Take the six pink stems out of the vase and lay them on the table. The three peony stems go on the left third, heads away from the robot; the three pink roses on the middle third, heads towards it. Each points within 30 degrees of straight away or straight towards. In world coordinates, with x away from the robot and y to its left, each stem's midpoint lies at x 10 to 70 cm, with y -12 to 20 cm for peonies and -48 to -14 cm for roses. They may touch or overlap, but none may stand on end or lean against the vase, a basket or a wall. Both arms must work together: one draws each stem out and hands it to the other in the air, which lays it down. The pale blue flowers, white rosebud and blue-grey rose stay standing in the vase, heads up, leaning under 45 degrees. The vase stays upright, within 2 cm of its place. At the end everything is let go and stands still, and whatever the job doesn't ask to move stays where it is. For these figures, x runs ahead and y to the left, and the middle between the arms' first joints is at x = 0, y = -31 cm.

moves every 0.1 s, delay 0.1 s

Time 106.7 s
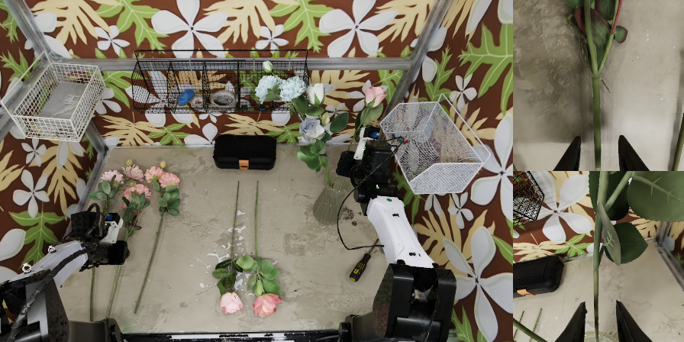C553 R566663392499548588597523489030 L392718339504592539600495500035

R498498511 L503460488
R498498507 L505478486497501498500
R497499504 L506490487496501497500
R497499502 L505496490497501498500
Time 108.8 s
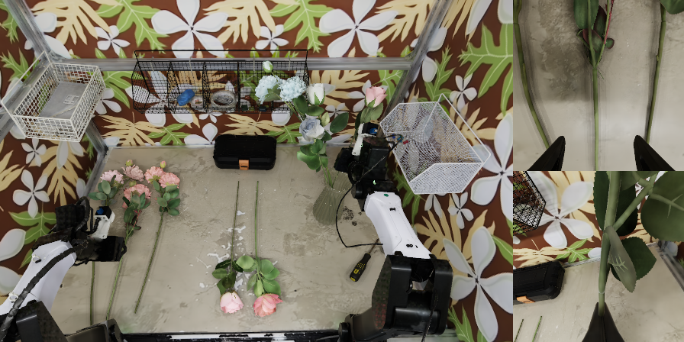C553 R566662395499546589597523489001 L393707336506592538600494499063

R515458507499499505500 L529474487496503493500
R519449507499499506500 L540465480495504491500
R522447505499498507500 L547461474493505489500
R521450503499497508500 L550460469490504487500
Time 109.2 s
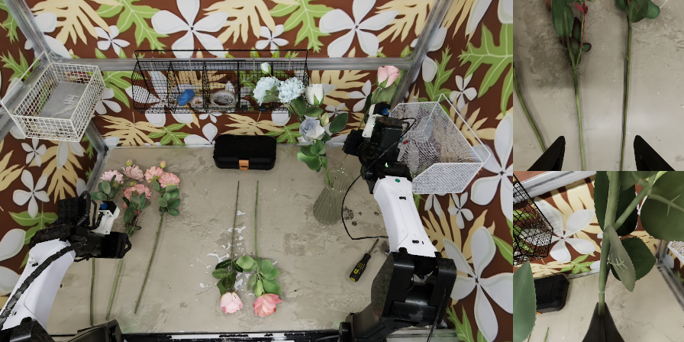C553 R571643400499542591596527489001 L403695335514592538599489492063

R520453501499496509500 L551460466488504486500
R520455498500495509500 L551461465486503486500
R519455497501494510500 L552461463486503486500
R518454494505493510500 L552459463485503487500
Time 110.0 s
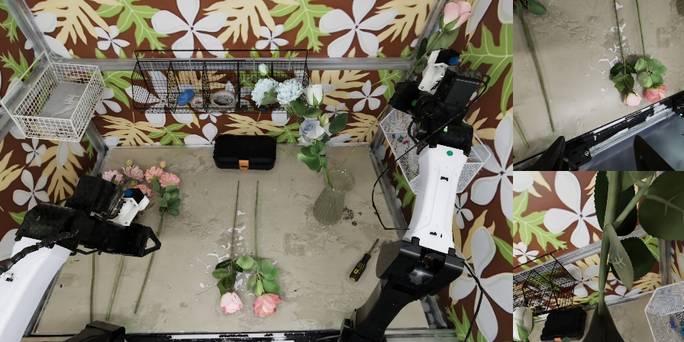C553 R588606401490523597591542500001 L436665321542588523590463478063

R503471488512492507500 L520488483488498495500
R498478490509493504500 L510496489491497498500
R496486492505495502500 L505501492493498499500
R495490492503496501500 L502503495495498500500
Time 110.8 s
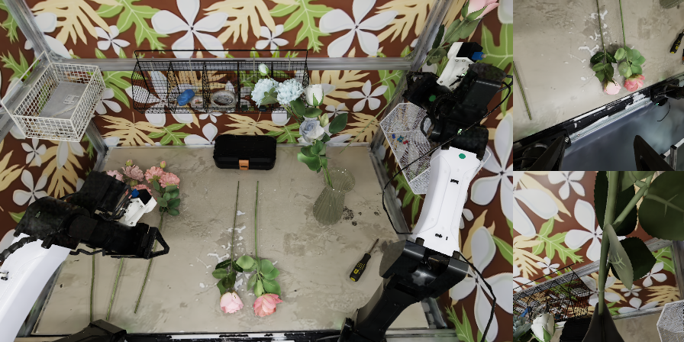C553 R589600400482513598587548510001 L441661317546587516588457483063

R498495493 L501503499
R497495495 L500502500
R498496497
hold
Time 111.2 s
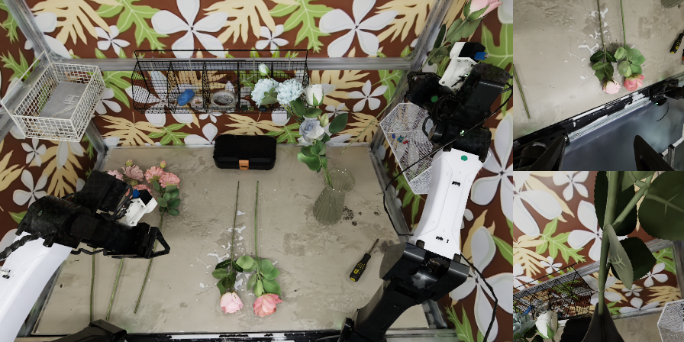C553 R588599398481511598587548511001 L442661317546588515588456484063

R501502501
R501502501
R501503501
R501502501
R501502501
hold
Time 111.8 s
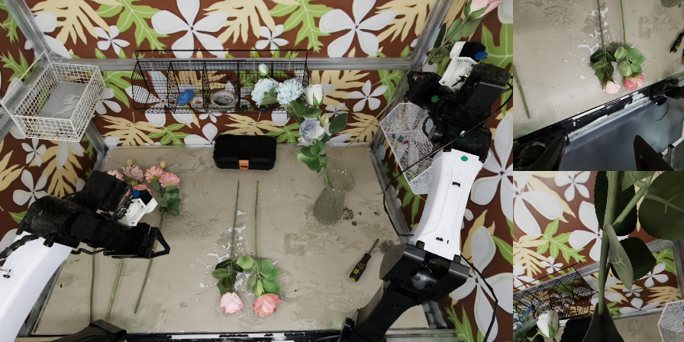C553 R588599398481512598587548511001 L442661317546588515588456484063

hold
R489498489500496495500 L504498500
R477496477500492491500 L508495500498501498500
R459493460500486484500 L514490502498501497500
R445488447501481479500 L518485503498500495500
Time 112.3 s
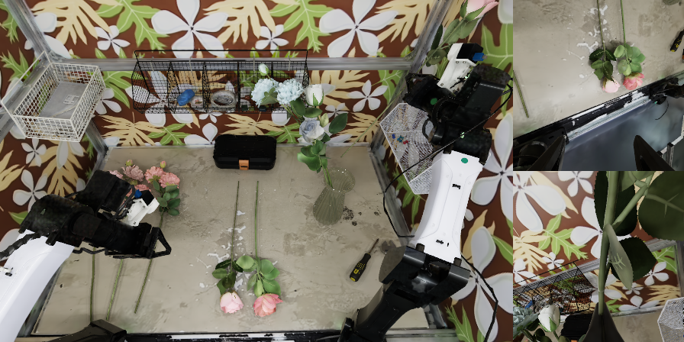C553 R585599393478513597589543515001 L443661317546588512588456484063

R435488441502477475500 L522482504498500494500
R431495441502474473500 L522481504497500493500
R430507444500473473500 L523482506496500493500
R430515447499473473500 L523482506496499492500
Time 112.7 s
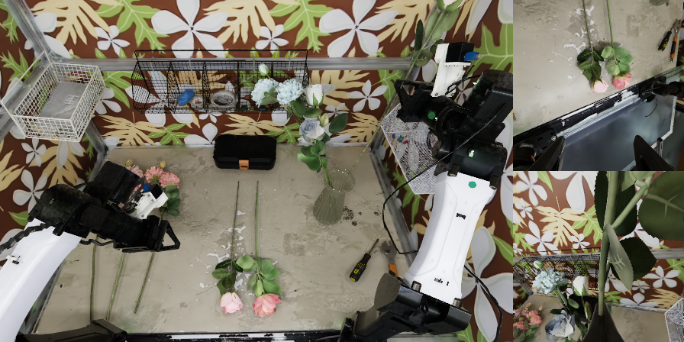C553 R567591373461515591592517536000 L450657319551585509585450484063

R431519448499473473500 L524482507496500492500
R430518446501473472500 L525482508496500492500
R430521445504472471500 L526482511496500491500
R432526445505472471500 L526483512495500491500
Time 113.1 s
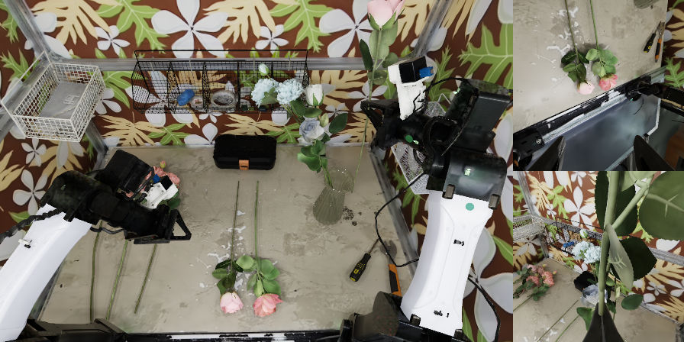C553 R546594358443525578579491560000 L457653322557582505582444487063

R435534450507473471500 L526484515495500491500
R439542458508475471500 L527484517495501490500
R441551468510476471500 L527486518495501490500
R444553477514476471500 L526487518495501490500
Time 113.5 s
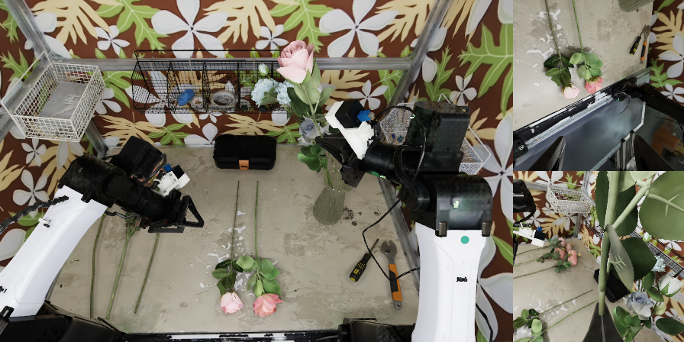C553 R523602339427534560549465580000 L464649328563577500577437491063

R446554486518477472500 L524488519496501491500
R447552492523477474500 L522488520497501491500
R447552497526476476500 L520490522498501491500
R447551500528475478500 L519491522498501492500
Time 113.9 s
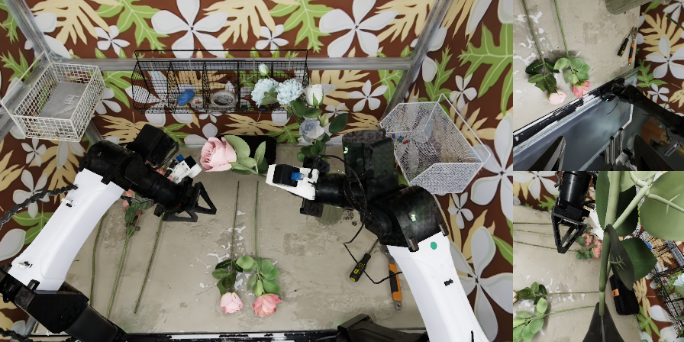C553 R504621331422546542510444582000 L471648334569573496572431493063

R447550503530474480500 L517493522498501492500
R445551505530473482500 L516493524498500493500
R448550508528474484500 L512495522498500493500
R452548509525476486500 L510495520498500494500
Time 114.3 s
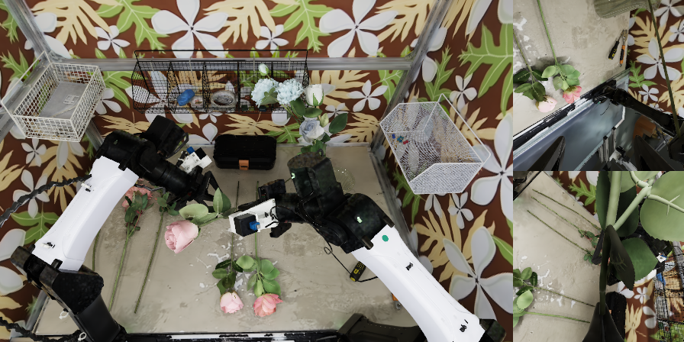C553 R488638329420552530476426563000 L476647341573568493568427494063

R463536508521481490500 L507496514498500495500
R472526506517485493500 L505496511499500496500
R483514504511491496500 L504497505500500497500
R489508502506495497500 L504499503
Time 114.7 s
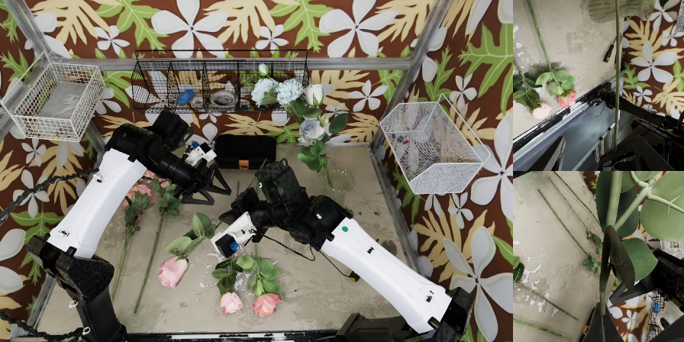C553 R479647331420553526461419544000 L478647345575566492566425496063

R493507501503497497500 L508503502
R494509500500498497500 L513508501
R495509500 L518511500
R495509500 L523510499503500497500
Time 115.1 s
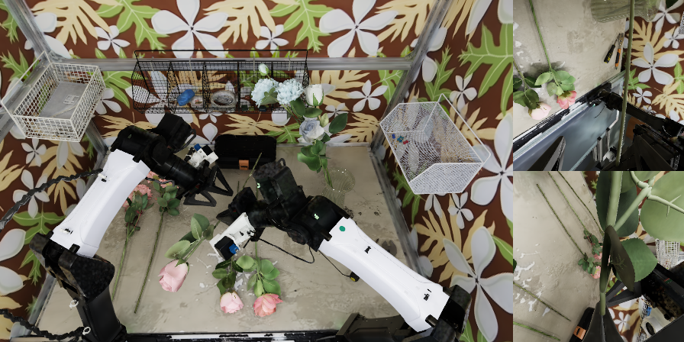C553 R478647331419553526459418540000 L480652345574566489567425499063

R496507500 L523505499505500497500
R498503500 L521502501507499497500
L513496503507499497500
L506493504507498497500
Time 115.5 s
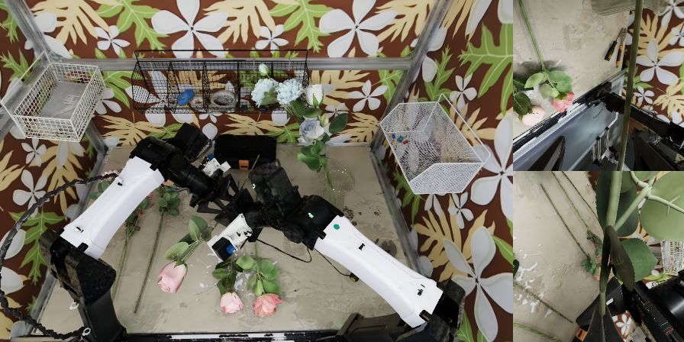C553 R477649332420555525458419541000 L487658343574566487566425500063

L502490505507498498500
L500490503506498498500
L499490503506499499500
L499490502506499499500
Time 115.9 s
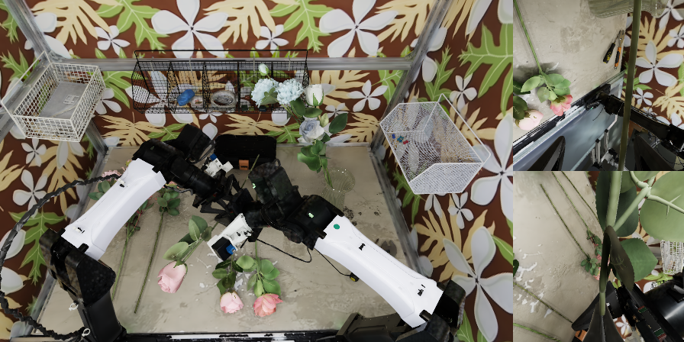C553 R477649332420554525458419541000 L487657344575565489565424499063

L499491501505499499500
L500493501504500499500
L500497501
hold
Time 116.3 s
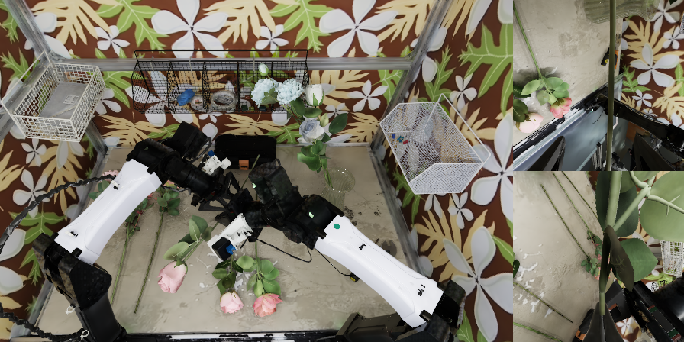C553 R477649332420555525458419541000 L487654345576565493565424496063

L501502501
L501502500
L501502500
L501502500
L501502501
L501502501
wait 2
L504500500501501500460
L506498500502502500460
L506498500502502500460
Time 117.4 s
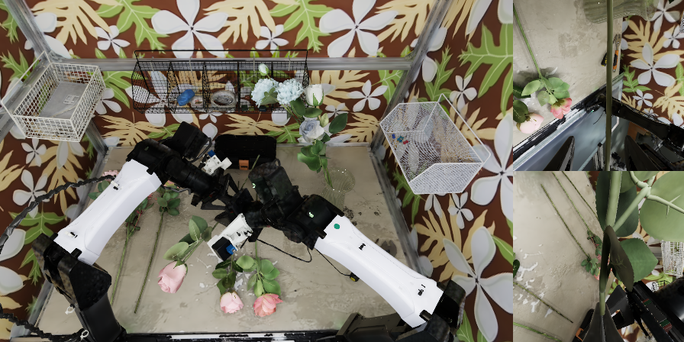C553 R477649332420555525458419541000 L488654344576565492564424494025

L504499502501501500475
L501502503500500501486
L501502502
L501502502
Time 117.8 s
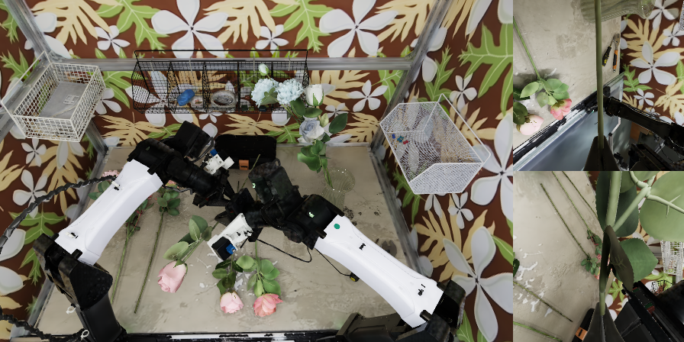C553 R477649332421555526458419541000 L488654344576565493564424492001

L501502502
L501502502
L501502502
L501501501
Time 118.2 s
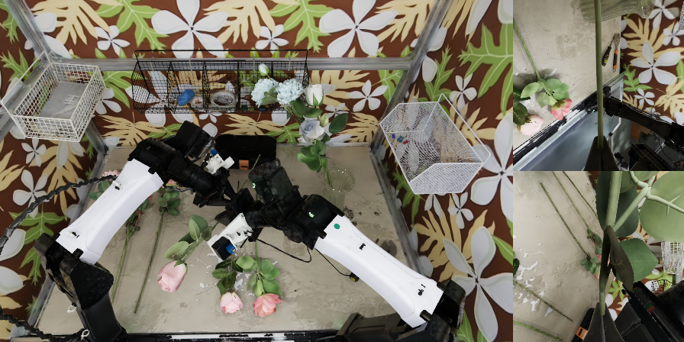C553 R477649332421555526458419541000 L488654344576565492565424492001

hold
R499500498
R499500498
R499500498
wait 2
R499500498500499501530
R499500498500499501530
R500500499501500501520
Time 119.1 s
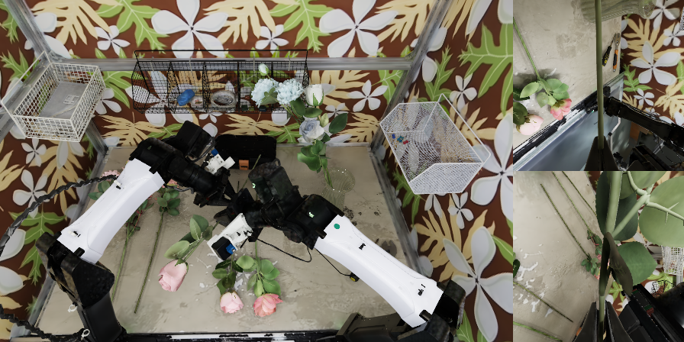C553 R477648331420554524458419541029 L489655345575565492565424493001

R502502502 L498498498
R503503503 L498496497
R503501503 L498496497
R509495501 L497497497
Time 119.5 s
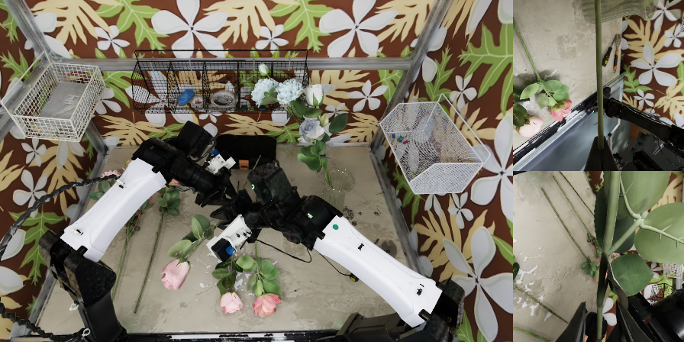C553 R476649331419554524458419541030 L489655345575565492565424494001

R515491499 L497497498
R529485496500504501500 L496502499501500501500
R539482494498505501500 L494506500502499503500
R552487497493512507500 L487528507506497511500
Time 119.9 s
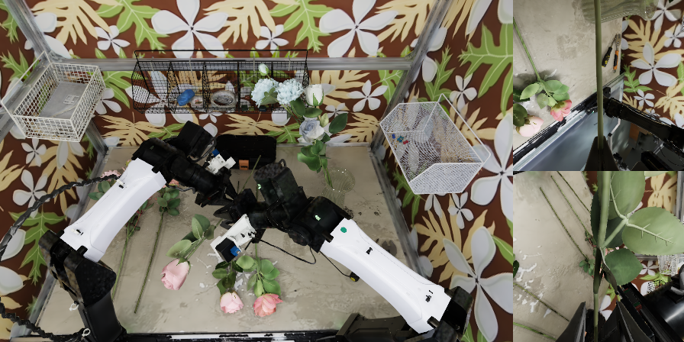C553 R482644330419552528461417541030 L489656345575566492565425494001

R558495498487517513500 L479547514509494518500
R554503500483519516500 L473564521513492525500
R544501503484519519500 L471570527516491528500
R536495505485518519500 L470571531519491531500
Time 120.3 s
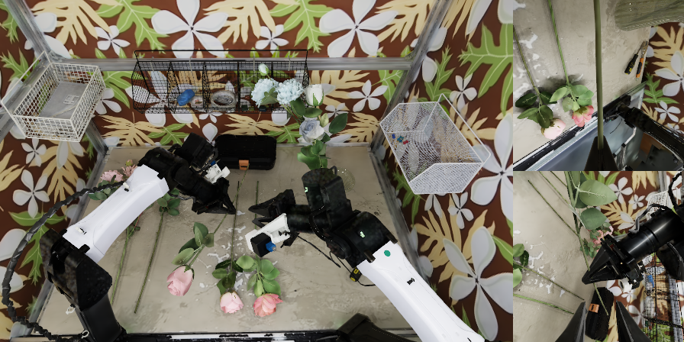C553 R502644331420545540483419556030 L482674348559581500581441496001

R535494505486517519500 L469569534521491532500
R542489505486519521500 L469568537522490533500
R548490503485520522500 L468570539522489534500
R544492502485519522500 L473571536518489531500
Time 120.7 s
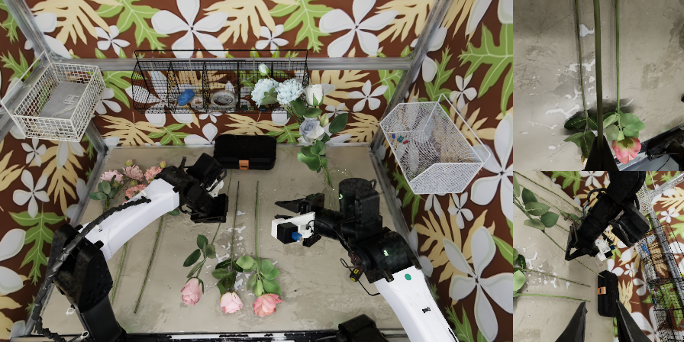C553 R517642334424535555513426566030 L473694355531594518595470494001

R537494501486516520500 L476572532515490527500
R520499502488510516500 L481562524511492520500
R510501505490506512500 L485551519509494514500
R500502505493503508500 L490537514507495509500
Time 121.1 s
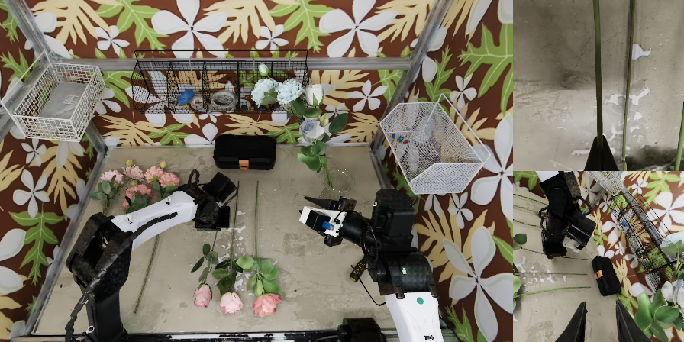C553 R527641334429529564535436568030 L467714361508596527600492498001

R498503507495502506500 L494531510506496506500
R497503508496501504500 L495526506503497504500
R497503508497501502500 L495524503502498504500
R498503507497502501500 L495519501501498504500
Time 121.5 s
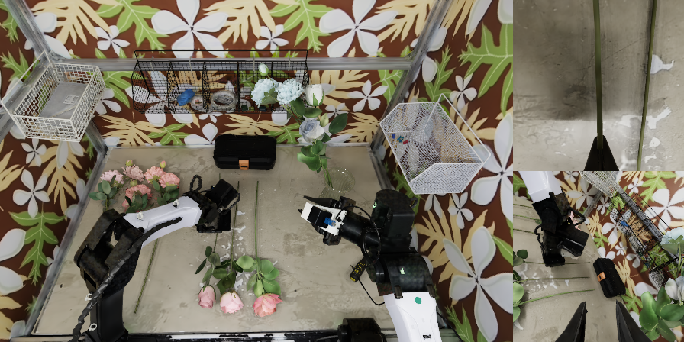C553 R526641335427527563538439570030 L467719363506594532600494500001

R500503506498502500500 L494516499500499504500
R502503506498503500500 L493514498499499504500
R503503506498503500500 L493514497499499504500
R503503506498503500500 L493514497498499505500
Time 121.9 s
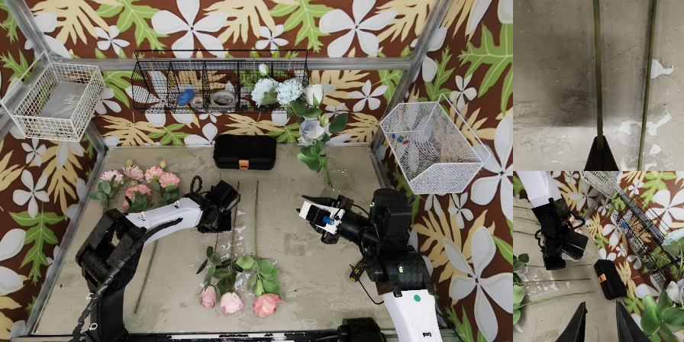C553 R526641335427527563538440570030 L467720364506594534600493500001

R502503505 L492514497498499505500
R501503503 L493512497498499504500
R501501501 L495507497499499503500
L497503498
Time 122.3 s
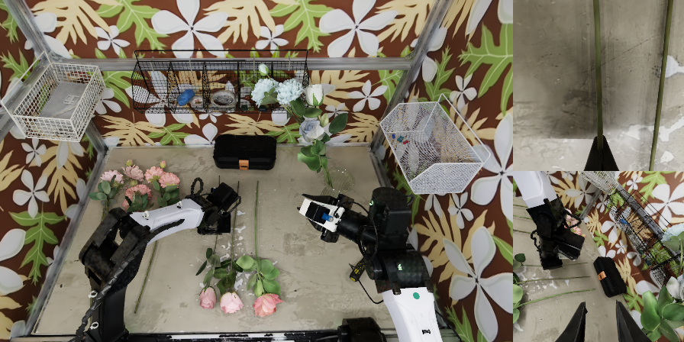C553 R526641337429528564540441570030 L466723363503595532600497501001

L499500500
hold
hold
L500500499499500500540
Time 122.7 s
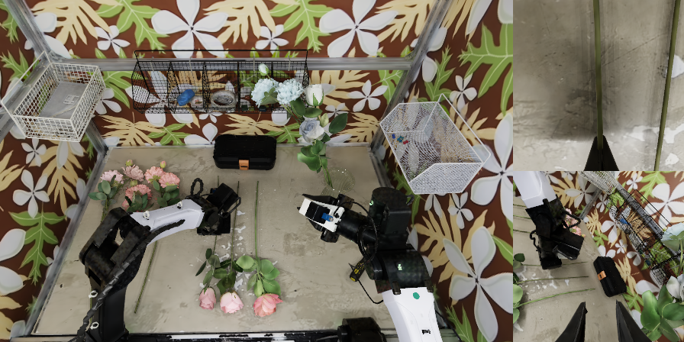C553 R526641337429528564540441570030 L465723363502594533600497501001

L500500499499500500540
L500500499500500500525
hold
hold
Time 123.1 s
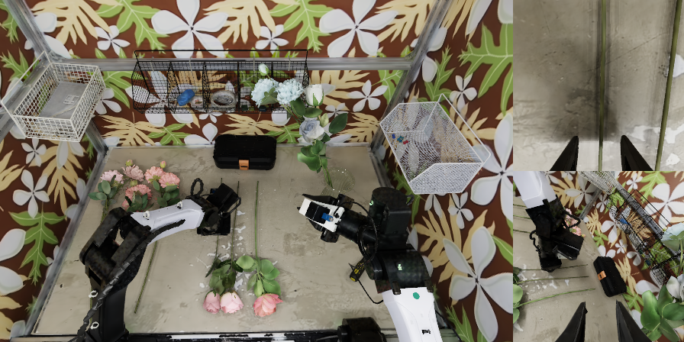C553 R526641337429528564540441570030 L465724363502595532600498501039

hold
L500493498
L500486496
L500468492
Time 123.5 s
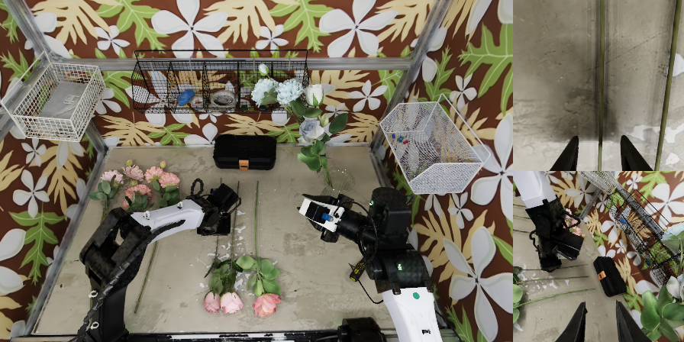C553 R526641337429528564540441570030 L465724362501595532600498501039

L500450490
L490429489502500498500
L480416488504500497500
L461421482503500497500
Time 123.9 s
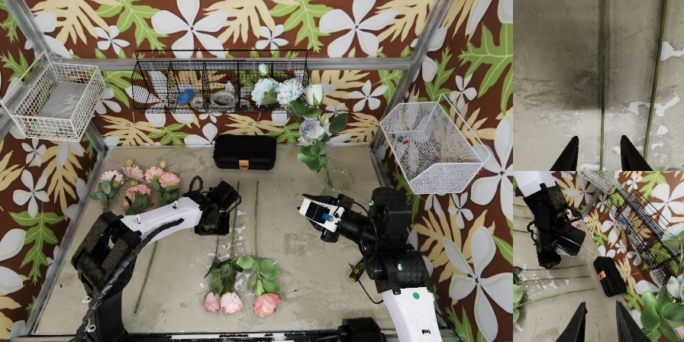C553 R526641337429528564540441570030 L464710359501595531600498501039

L446432475
L439449474
L441462470497502501500
L457474474497503501500
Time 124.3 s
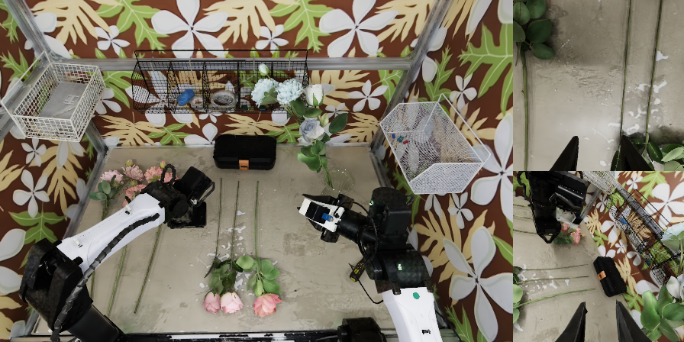C553 R526641337429528564540441570030 L447691353501594535600497504039

L469480478497504500500
L483488485498504499500
L492493490498504499500
L497495494499503498500
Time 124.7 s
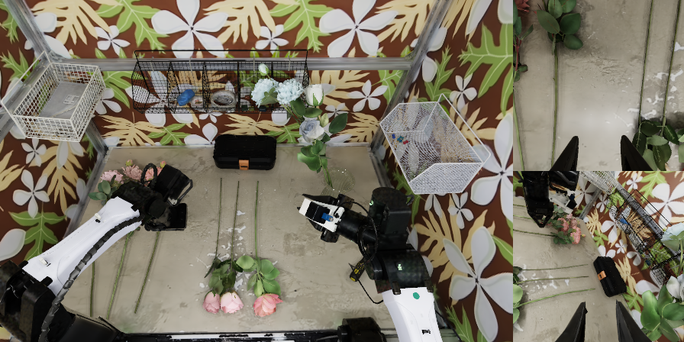C553 R526641337429528564540441570030 L440687348500595532600499503039

L499495496500503498500
L499494497500502497500
L499494498501502497500
L500494498
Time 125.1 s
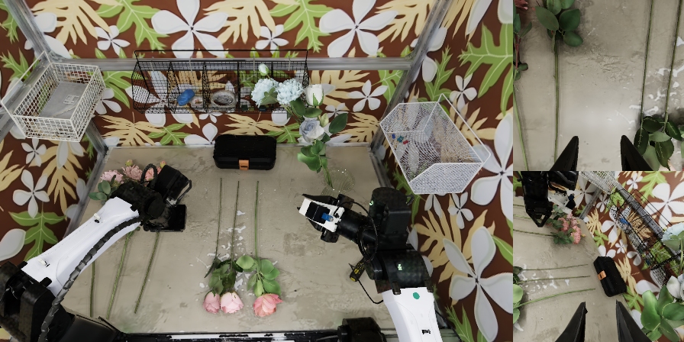C553 R526642336429528564540441570030 L439687347501595531600499501039

L500495498
L501497500
hold
hold
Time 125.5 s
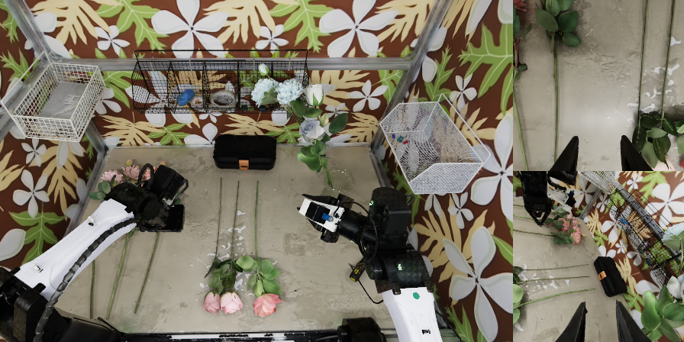C553 R526642336429528564540441570030 L439686347503595532600497500039

hold
hold
hold
hold
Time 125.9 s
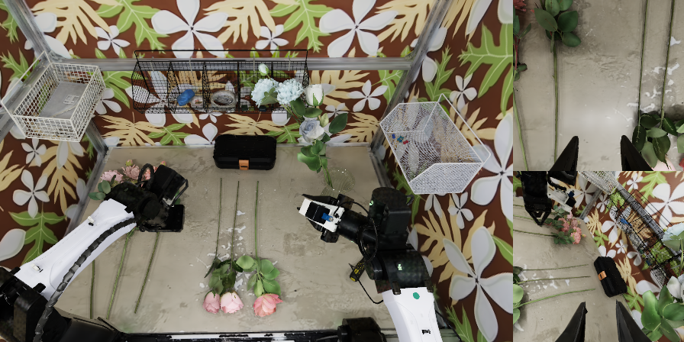C553 R526642336429528564540441570030 L439686347503595532600497500039

hold
hold
hold
hold
